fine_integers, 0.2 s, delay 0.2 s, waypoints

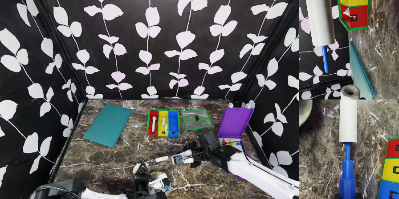R 254 -73 126, 27 63 -72, 85 20 49, 14. L 201 101 117, 97 3 -24, -24 6 -97, 17. Camera -60 57 836, 70 2 -72, 2 -100 -1
25419,-7286,12643,-15523,-23265,-11011,1386,20096,10135,11721,-13416,13972,-10230,1661

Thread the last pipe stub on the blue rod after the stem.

25389,-7301,12598,-15539,-23306,-11059,0,20477,9959,13249,-13697,12971,-10840,0
